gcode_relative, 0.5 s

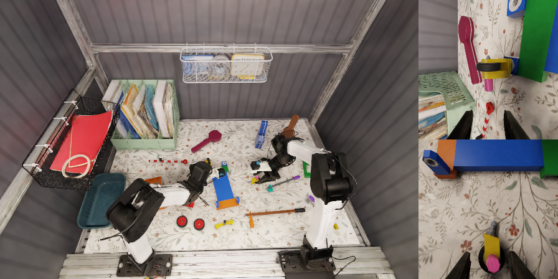R 338 -175 43, -16 57 -81, 98 21 -4, 41. L 383 99 74, 84 -6 -54, -54 -12 -83, 33. Camera -107 67 894, 63 -1 -78, -2 -100 0

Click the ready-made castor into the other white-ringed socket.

T1 G91 G1 X0.0 Y-0.3 Z-0.1 A0.0 B0.0 C0.0 S40.1
T2 G91 G1 X0.0 Y0.0 Z0.0 A0.0 B0.0 C0.0 S33.0
